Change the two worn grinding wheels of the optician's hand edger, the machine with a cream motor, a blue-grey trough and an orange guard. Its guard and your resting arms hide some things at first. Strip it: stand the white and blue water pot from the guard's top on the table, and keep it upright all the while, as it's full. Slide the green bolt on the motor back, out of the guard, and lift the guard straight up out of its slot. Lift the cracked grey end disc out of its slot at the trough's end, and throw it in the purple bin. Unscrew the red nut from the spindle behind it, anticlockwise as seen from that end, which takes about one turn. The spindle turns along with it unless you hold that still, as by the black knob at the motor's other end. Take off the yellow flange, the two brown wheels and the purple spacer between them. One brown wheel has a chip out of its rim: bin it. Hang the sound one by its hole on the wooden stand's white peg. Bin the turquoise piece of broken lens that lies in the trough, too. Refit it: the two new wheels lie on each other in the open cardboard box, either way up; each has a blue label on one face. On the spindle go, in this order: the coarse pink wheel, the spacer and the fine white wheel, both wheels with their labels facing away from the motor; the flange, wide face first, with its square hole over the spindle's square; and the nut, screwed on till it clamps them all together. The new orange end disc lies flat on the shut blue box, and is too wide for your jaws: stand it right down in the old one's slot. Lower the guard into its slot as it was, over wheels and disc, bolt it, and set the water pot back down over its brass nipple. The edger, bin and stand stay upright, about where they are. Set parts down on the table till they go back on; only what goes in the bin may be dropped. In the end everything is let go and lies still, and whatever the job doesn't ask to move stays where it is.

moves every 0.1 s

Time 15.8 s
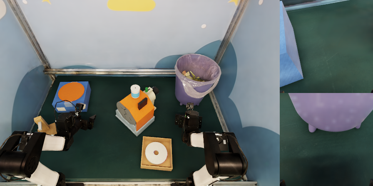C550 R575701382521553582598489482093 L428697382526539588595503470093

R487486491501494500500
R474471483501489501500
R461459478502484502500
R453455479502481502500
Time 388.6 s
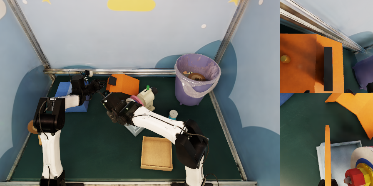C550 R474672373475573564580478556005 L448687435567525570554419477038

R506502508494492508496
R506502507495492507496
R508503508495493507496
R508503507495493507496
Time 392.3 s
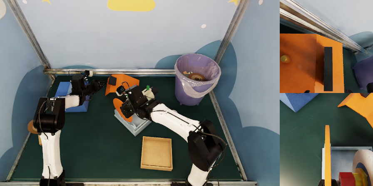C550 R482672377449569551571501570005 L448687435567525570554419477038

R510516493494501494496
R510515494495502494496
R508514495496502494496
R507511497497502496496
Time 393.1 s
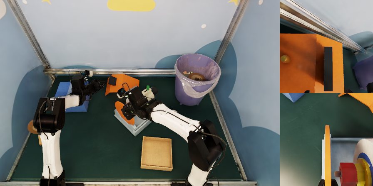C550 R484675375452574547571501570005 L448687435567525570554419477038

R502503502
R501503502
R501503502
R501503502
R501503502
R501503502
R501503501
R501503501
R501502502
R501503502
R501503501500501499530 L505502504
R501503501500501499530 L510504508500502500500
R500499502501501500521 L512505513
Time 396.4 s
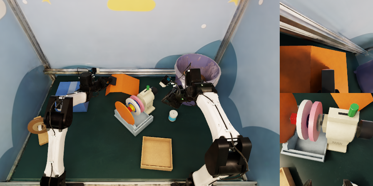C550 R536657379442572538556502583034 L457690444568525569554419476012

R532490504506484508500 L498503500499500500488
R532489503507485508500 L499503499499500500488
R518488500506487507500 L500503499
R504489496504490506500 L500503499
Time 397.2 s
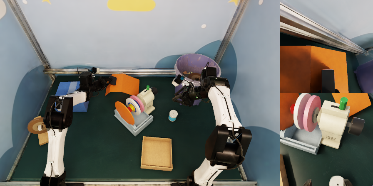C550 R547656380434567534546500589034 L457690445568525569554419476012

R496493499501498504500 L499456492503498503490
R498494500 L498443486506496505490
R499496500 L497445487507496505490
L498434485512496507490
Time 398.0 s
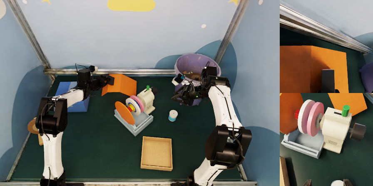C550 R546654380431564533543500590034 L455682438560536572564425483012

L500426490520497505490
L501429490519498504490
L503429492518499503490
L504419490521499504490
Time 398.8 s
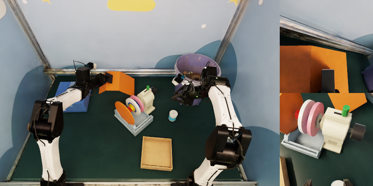C550 R546654380431564533543500590034 L454673434553537576572433482012

L503419482520497505490
L502426487519498503490
L501429486518498504490
L502424483519498504490
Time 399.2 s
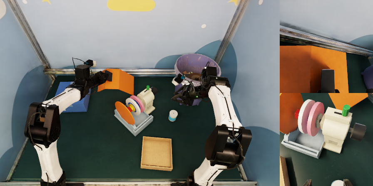C550 R546654380431564533543501590034 L455665430549536579576438481012

L501430485518498503490
L503422479519498504490
L503428484518498503490
L502431484517498503490
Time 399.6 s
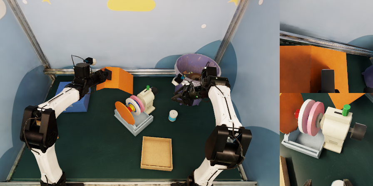C550 R546654380431564533543501590034 L456658427546536581579442480012

L503427480518498503490
L504420474519497505490
L503422477519497503490
L502429483518498501490
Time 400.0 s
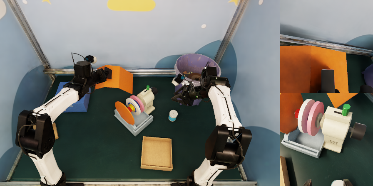C550 R546654380431565533544501590034 L458652422543537582583447480012

L499436487517498500490
L500435481516498502490
L505424473517498503490
L506421474518499502490
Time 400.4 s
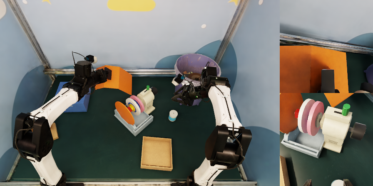C550 R546654380431565533544501590034 L459649418540539583585451481012

L504423480520499500490
L500426485520499499490
L502423480519498500490
L501426482518498500490
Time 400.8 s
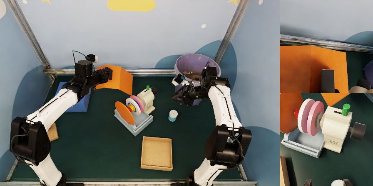C550 R546654380431565533544501590034 L460646414539539583587455481012

L502424483519499498490
L500426488520499496490
L501421482520498498490
L501425483519498498490
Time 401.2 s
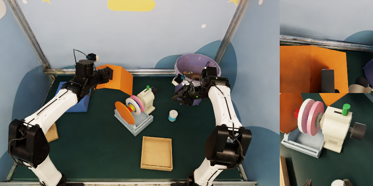C550 R546654380431565533544501590034 L462643412537540584588457481012

L502425484520499497490
L498427488520500496490
L497427487520499496490
L503422477519499498490
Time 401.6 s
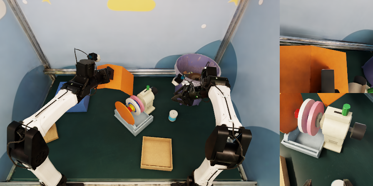C550 R546654380431565533544501590034 L463641410537540584589459480012

L504422478519499498490
L503422480520500496490
L499429484519500495490
L503430478518500497490
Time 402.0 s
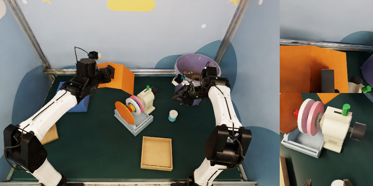C550 R546654380431565533544501590034 L465636407536538585590461479012

L505430475517500498490
L504430476517500497490
L508427469517501498490
L504434473516501497490
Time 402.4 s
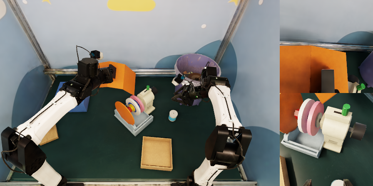C550 R546654380431565533544501590034 L468632404535537586591464478012

L509434467516501499490
L506437468515500499490
L511438462514500501490
L513439457514501502490
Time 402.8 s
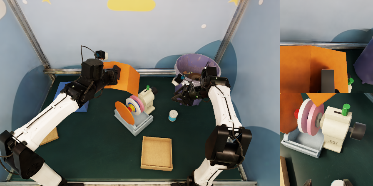C550 R546654380431565533544501590034 L476626396537536586591468474012

L509443461513500502490
L509447461513500502490
L509447463514499501490
L506446467514498500490
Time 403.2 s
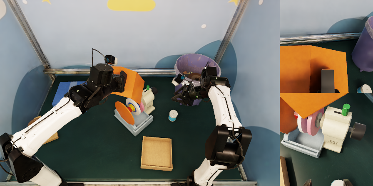C550 R546654380431565533544501590034 L484627385537541583593477470012

L509446465514500500490
L510446466514500500490
L506449471514499499490
L510457471513500500490
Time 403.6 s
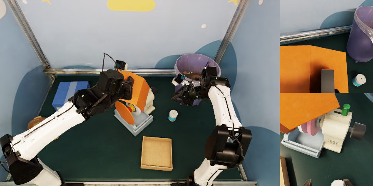C550 R546654380431565533544501590034 L493625375539542582592485464012

L512464473512500502490
L509466478511500501490
L514472479510501503490
L516479482509502505490
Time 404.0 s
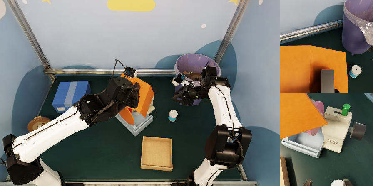C550 R546654380431565533544501590034 L499626367540543581591493459012

L514481485508501506490
L518486484508503508490
L518487484508503509490
L512483489508502506490
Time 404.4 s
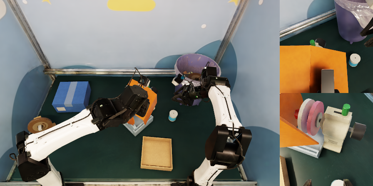C550 R546654380431565533544501590034 L508633360538550577587508452012

L514486490507503508490
L515489492507504511490
L518493493507506514490
L519499491507508517490
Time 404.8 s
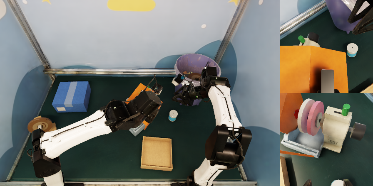C550 R546654380431565533544501590034 L517639357536557574580521444012

L517501493507508518490
L514499496507508518490
L506489500507505511490
L502487502507505510490
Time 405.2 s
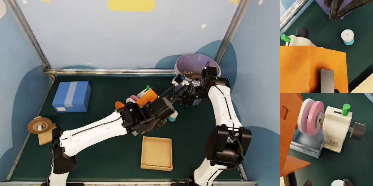C550 R546654380431565533544501590034 L523647354532565570569535437012

L499486503507505510490
L501483503508504507490
L499485505507502504490
L495486507507500500490
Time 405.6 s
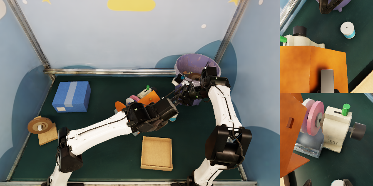C550 R546654380431565533544501590034 L524651355527568568560543433012

L495483508507499498490
L495481508508498496490
L496480508508498495490
L495479509508498494490
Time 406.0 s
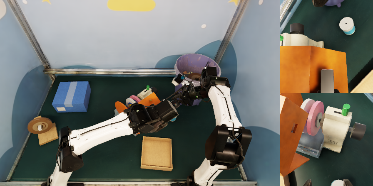C550 R546654380431565533544501590034 L524655355526570567558544432012

L494477510508498493490
L493473511508498492490
L493467511509498491490
L493461510509498490490
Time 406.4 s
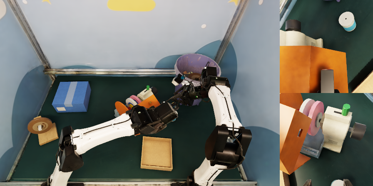C550 R546654380431565533544501590034 L524660356524571567557546431012

L494458508509498490490
L494457506509498490490
L493457506508498490490
L493457506508498490490
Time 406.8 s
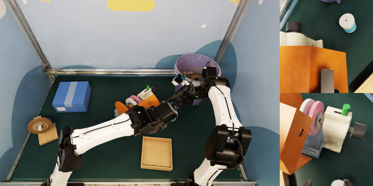C550 R546654380431565533544501590034 L524658356525569567557545432012

L493460506508498491490
L494468505507498493490
L496481503505498496490
L498496502
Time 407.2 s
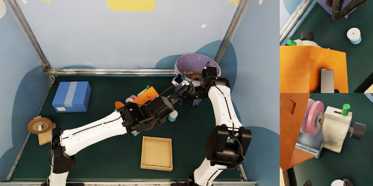C550 R546654380431565533544501590034 L522647357530562572563545436012

L500506501
L501508500
L501505500
L501504500
L501504500
L501504500
L501504500
L501504500
L501504500
L500506501
L499509502
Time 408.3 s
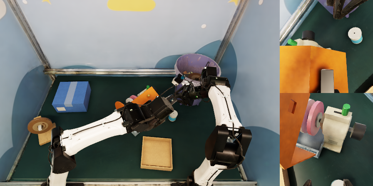C550 R546654380431565533544501590034 L522649358529562573562545436012

L498511504
L497510505
L497505505
L498501504
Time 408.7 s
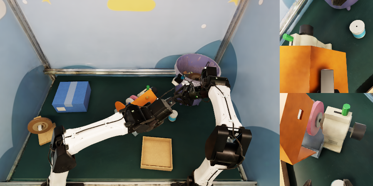C550 R546654380431565533544501590034 L521655359526564572561547436012

L499498502500501496490
L497497502500501497490
L498499502499501497490
L498501502
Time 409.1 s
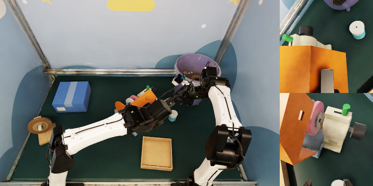C550 R546654380431565533544501590034 L521655359527563572561547436012

L499503500
L501505498
L502506497
L501504496
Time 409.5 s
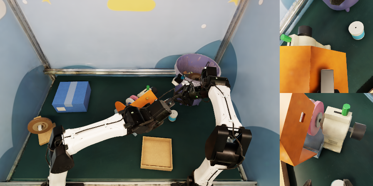C550 R546654380431565533544501590034 L521656359528563572562546436012

L501504496
L501504496
L501504496
L501504497
L501504497
L501504497
L502504497
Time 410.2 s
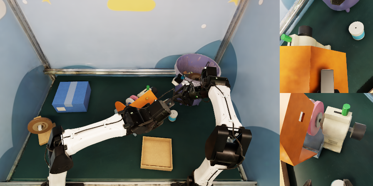C550 R546654380431565533544501590034 L521656359528563573562546436012

L502504497
L502504497
L502504498
L502504498
L501504498
L501504498
L495503504496501497490
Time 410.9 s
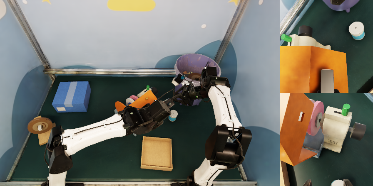C550 R546654380431565533544501590034 L521656359528562573562546437012

L489502511493500494490
L484500515491500492490
L482501518489500491490
L483502517489501491490
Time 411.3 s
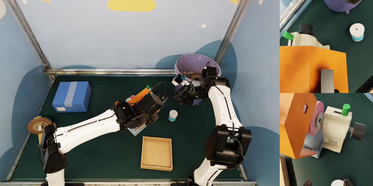C550 R546654380431565533544501590034 L516654363534565568566535434012

L483502516489501492490
L484503514489501492490
L484503513490502493490
L484504511490502493490
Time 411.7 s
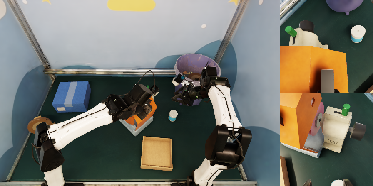C550 R546654380431565533544501590034 L511654368540568561569521431012

L484504509491502494490
L485504507491502495490
L487503505493502496490
L488502504493502496490
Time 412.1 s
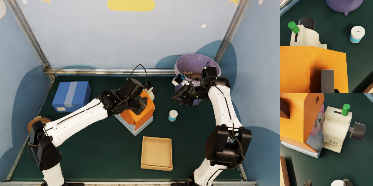C550 R546654380431565533544501590034 L507655372545569556570511430012

L491500500495502498490
L490500500496502499490
L489500499496501499490
L488500498496501499490
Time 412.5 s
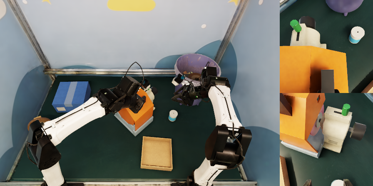C550 R546654380431565533544501590034 L506655374548569554570506429012

L488500497497501500490
L487499495497501500490
L489499494497501501490
L490498494498501502490
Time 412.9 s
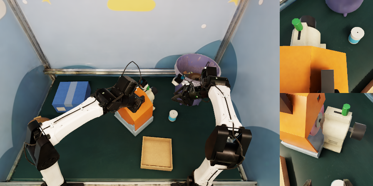C550 R546654380431565533544501590034 L504656374550569553571503429012

L491498493498501502490
L492498493498501503490
L492498493498501503490
L492498493498501503490
L492498493498501503490
